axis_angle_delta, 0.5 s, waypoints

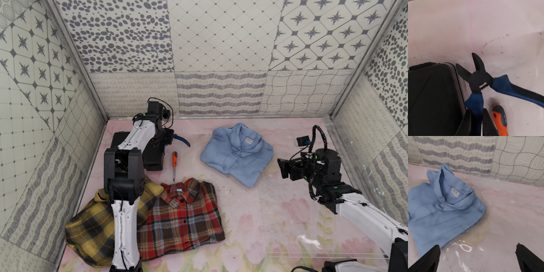R 376 -237 169, 84 22 -49, 26 -97 0, 91. L 546 248 71, 40 -12 -91, -22 -97 3, 14. Camera -112 77 893, 64 0 -77, -1 -100 -1

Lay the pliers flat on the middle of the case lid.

right position: 0.0 0.0 0.0; gripper: 9.2
left position: 2.1 0.3 5.4; rotation: -0.08 -0.99 0.07 9.4; gripper: 0.0
